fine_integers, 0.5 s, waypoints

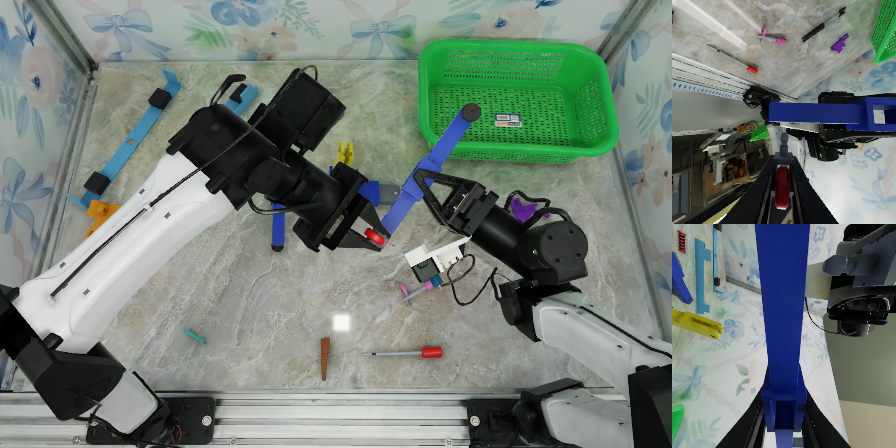R 304 -111 282, 54 81 21, -41 4 91, 30. L 213 -44 297, -23 -72 -66, 73 -58 38, 18. Camera -2 0 844, 39 1 -92, 0 -100 -1
30368,-11053,28204,1740,16085,17769,2983,21286,-4389,29732,22282,8654,-6825,1753

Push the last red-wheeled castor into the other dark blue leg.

30372,-11052,28188,1746,16093,17768,0,21274,-4355,29049,22325,8804,-6872,0
